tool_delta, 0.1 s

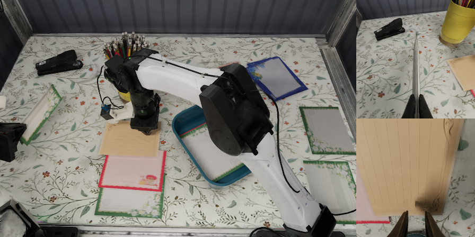R -96 665 436, -1 100 2, 4 -2 100, 22. L -392 561 372, 24 50 83, 96 -1 -28, 4. Camera 704, -1 82 58, 100 2 0

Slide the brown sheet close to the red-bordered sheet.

R492526506492508499478 L500500500500500500496
